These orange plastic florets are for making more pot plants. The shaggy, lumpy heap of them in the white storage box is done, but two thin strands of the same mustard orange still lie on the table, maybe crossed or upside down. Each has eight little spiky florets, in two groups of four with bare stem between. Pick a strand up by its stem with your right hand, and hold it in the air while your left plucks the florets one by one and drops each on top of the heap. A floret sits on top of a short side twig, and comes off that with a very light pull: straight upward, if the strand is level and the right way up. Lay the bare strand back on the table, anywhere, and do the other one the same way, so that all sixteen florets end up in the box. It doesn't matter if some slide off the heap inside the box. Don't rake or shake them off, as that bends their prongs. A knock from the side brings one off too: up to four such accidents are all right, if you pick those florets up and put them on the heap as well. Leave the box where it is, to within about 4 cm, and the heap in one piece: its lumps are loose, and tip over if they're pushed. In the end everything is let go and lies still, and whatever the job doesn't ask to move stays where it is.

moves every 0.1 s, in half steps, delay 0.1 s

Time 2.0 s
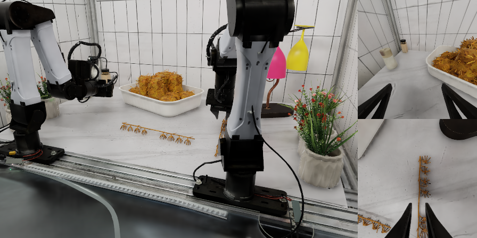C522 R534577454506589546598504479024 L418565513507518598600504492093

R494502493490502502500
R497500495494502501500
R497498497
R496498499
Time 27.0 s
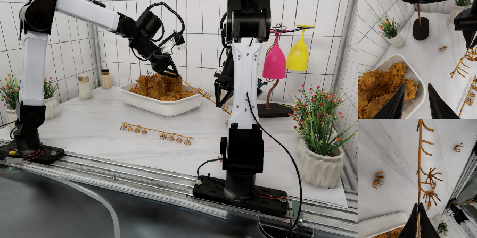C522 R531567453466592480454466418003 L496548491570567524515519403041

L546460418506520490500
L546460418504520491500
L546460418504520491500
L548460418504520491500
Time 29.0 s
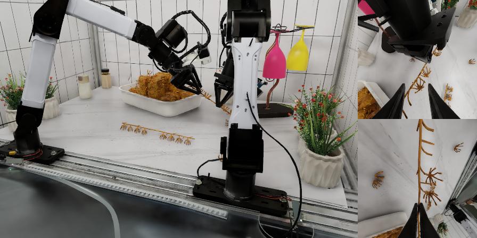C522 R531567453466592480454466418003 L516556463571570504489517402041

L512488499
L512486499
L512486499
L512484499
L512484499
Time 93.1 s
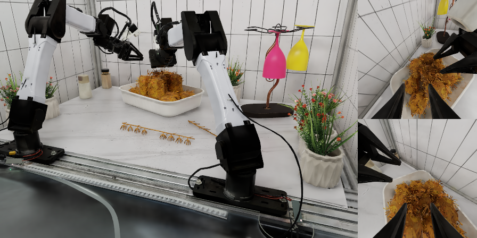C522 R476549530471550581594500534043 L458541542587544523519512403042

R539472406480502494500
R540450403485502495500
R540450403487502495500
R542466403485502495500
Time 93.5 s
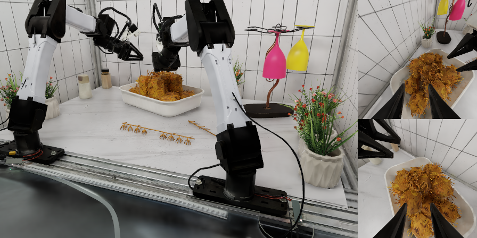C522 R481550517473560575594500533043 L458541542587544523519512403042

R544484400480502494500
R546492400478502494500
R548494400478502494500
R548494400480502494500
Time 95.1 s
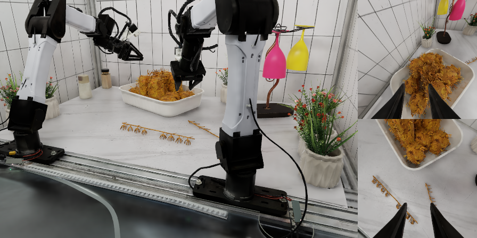C522 R503557467486588546596501528043 L458541542587544523519512403042

R543536395476504493500
R543536395478504494500
R541534397483504496500
R542534401485504497500
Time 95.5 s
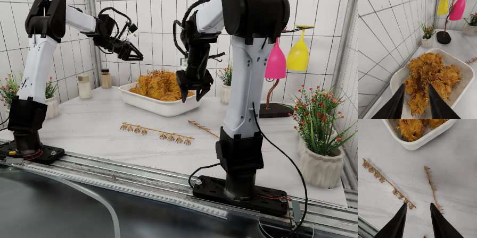C522 R508563455489592538596501526043 L458541542587544523519512403042

R542536401487504497500
R540538401487504497500
R540538403487504497500
R540538403489506498500
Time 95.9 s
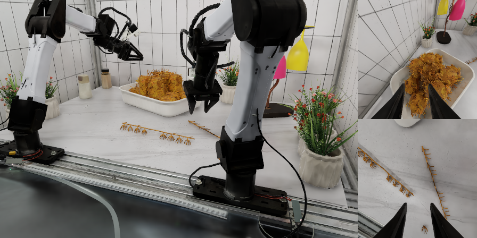C522 R515569441491594533597501523043 L458541542587544523519512403042

R540540403491506498500
R538540402494506499500
R536540404496506499500
R536540410502508502500
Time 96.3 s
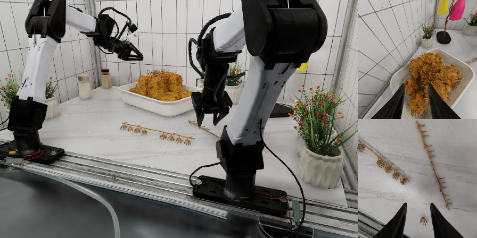C522 R521574429493594533598501520043 L458541542587544523519512403042

R532538419504506501500
R526534431506506501500
R516524451
R513524456500502500500
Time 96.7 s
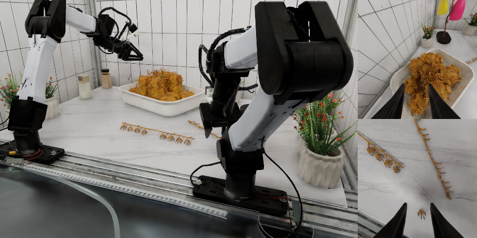C522 R525578420493592538599501515043 L458541542587544523519512403042

R513524458500504500500
R515528456500504500500
R513528456498502500500
R512524463500502500500
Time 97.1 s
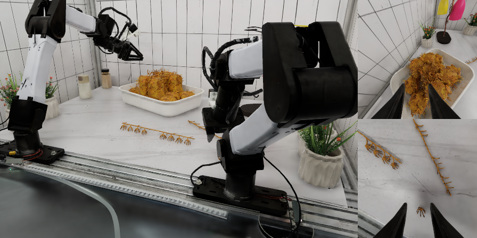C522 R526579416493590543599501514043 L458541542587544523519512403042

R510524463498502500500
R510528461496500499500
R508526461498500498500
R505524468
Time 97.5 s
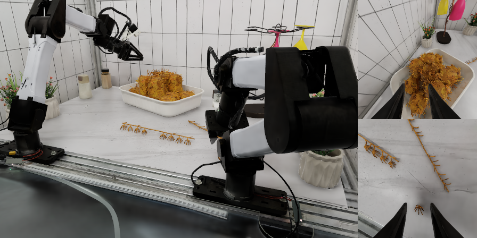C522 R528579414494587548599501511043 L458541542587544523519512403042

R504522472494498499500
R503520477492498500500
R502520479492498500500
R500520480491496498500
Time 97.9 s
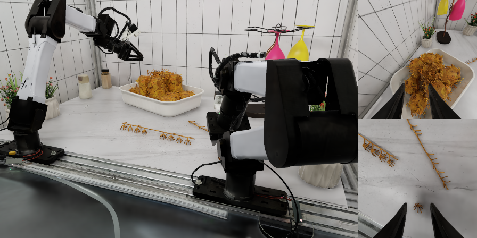C522 R529580413494587549600501509043 L458541542587544523519512403042

R500518480494496499500
R500516482494498499500
R499508488
R499504494
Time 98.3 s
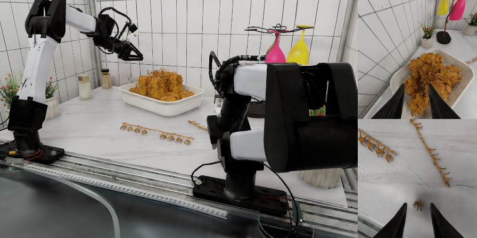C522 R529582411494588547599501510043 L458541542587544523519512403042

hold
hold
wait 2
R500506500487500499500
R500512498472500496500
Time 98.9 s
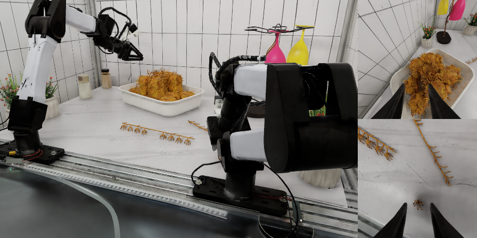C522 R529583410494589546599501510043 L458541542587544523519512403042

R499516496462500494500
R499506506466500495500
R501502512470500494500
R501506512470500494500
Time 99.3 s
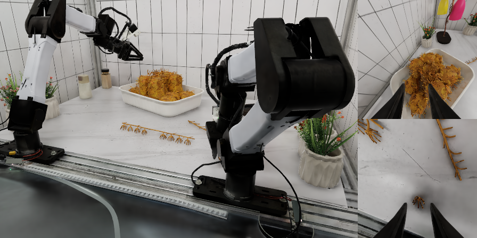C522 R529587407497597523599501511043 L458541542587544523519512403042

R501508512474500495500
R501508512478500494500
R501504512487500497500
R499498515493500497500
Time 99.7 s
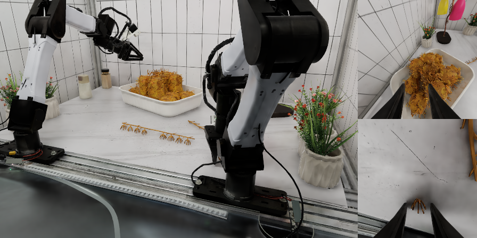C522 R529591406499600503599500511043 L458541542587544523519512403042

R499494516498500498488
R499494515500500498488
R499492515502500498462
R499492513502500500468
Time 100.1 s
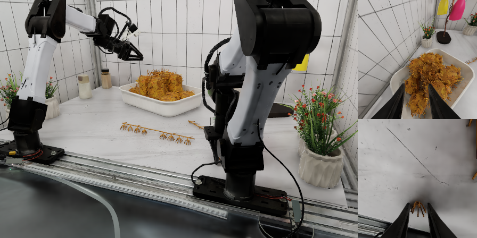C522 R529592406500600500599500511025 L458541542587544523519512403042

R498492511502500500483
R500492510502500500483
R500492510502502500483
R498484511515500501490
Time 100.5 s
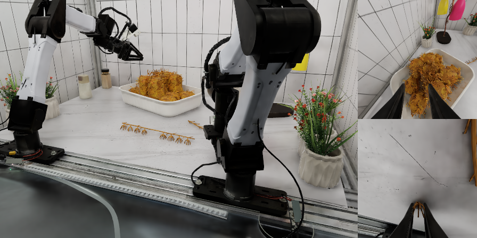C522 R529591407500600501599500511017 L458541542587544523519512403042

R497474513527500502490
R490460531529496504490
R484458540519494502490
R480462549506492501490
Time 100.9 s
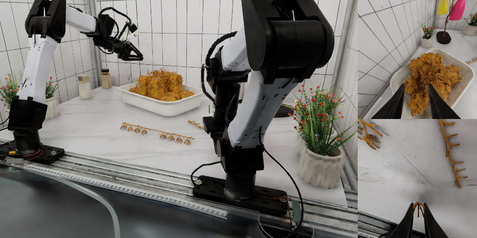C522 R528585412498599516599500513017 L458541542587544523519512403042

R475460563502492500490
R474462569511494502490
R473462571519494504490
R473462573526494505490
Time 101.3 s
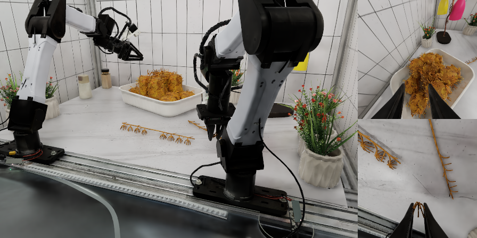C522 R524580422497598518598500518017 L458541542587544523519512403042

R472460580528494506490
R469460584528496506490
R468458589530496506490
R466458589530496508490
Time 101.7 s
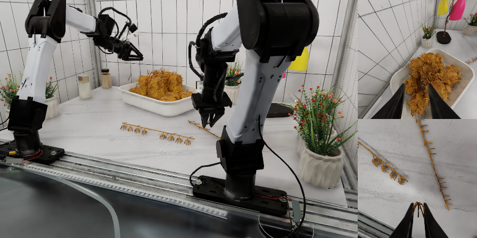C522 R520574433494596529598500521017 L458541542587544523519512403042

R469456591530496508490
R469454593530498508490
R467452593530496508490
R465452594530496508490
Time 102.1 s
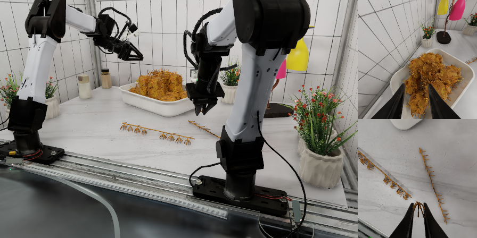C522 R515569445490591539597500523017 L458541542587544523519512403042

R467450593530496508490
R465450594530496508490
R465448594530496508490
R465448594531496510490
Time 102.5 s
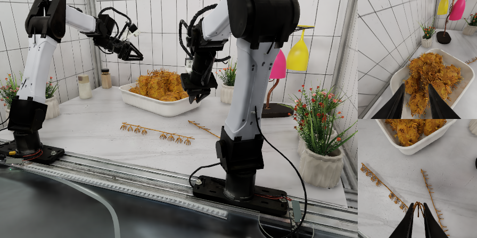C522 R510563457487586549597500525017 L458541542587544523519512403042

R465448592531498510490
R465446592533498509490
R463446594533498509490
R464444596533498509490
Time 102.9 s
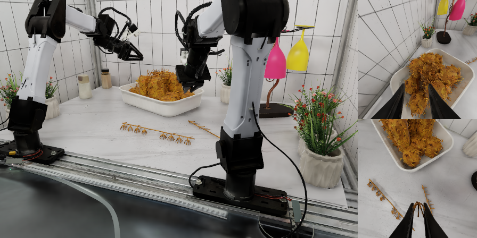C522 R506558468484580557597500526017 L458541542587544523519512403042

R466442596533498509490
R466444596533498509490
R465446594533498509490
R464450596530498508490
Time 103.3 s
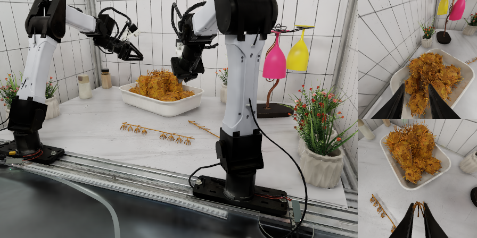C522 R501552483481572567596500528017 L458541542587544523519512403042

R463454594528498508490
R464456596526498507490
R465460594522498506490
R466466596520498506490
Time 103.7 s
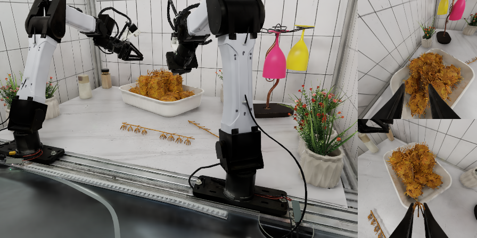C522 R496548496478565573596500529017 L458541542587544523519512403042

R465472594520498506490
R465480592517498504490
R462484590517498504490
R462484590520498506490
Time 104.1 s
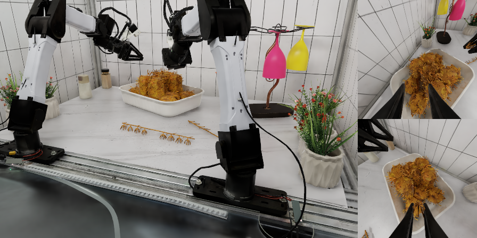C522 R491546510477560577596500529017 L458541542587544523519512403042

R465486583518500506490
R475486565515500505490
R479486556515500505490
R482486549515500505490
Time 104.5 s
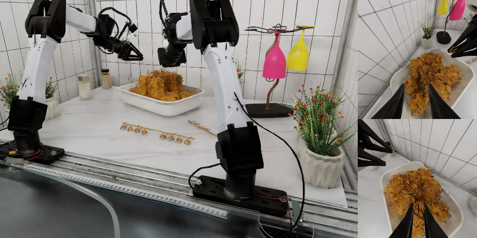C522 R486546521475556579595500530017 L458541542587544523519512403042

R482486551515500505490
R482488547515500503490
R486490538513500503490
R488492531511500504490
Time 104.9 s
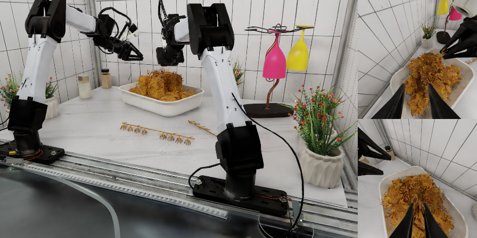C522 R484546527474553581595500530017 L458541542587544523519512403042

R489496527511500502490
R489498527511500502490
R491502526509500502490
R491502526509500502490
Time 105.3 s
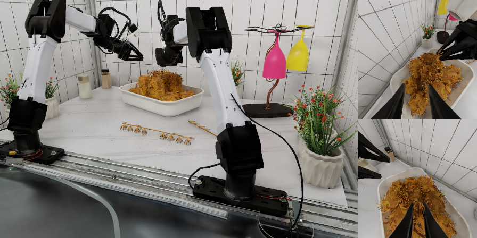C522 R483546529474552582595500530017 L458541542587544523519512403042

R493498524509500502490
R494494518509502502490
R495492515509502502490
R495492513509500502490
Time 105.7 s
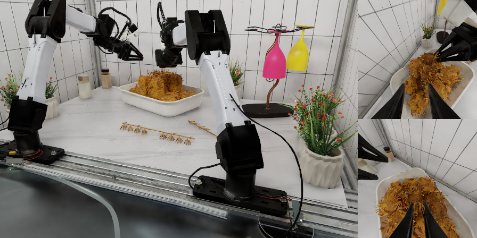C522 R483548531474552582595500530017 L458541542587544523519512403042

R495492513509500502490
R497492513509500502490
R496492511507500503490
R498492509
